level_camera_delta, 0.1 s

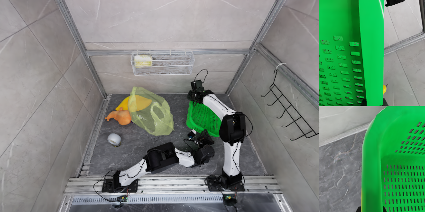R 249 718 683, 3 74 68, 94 21 -27, 16. L 291 750 405, 26 3 96, 42 -90 -9, 13. Camera 883, 0 77 64, 100 0 0

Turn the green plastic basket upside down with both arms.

R500445497512497530495 L499480502509499529487
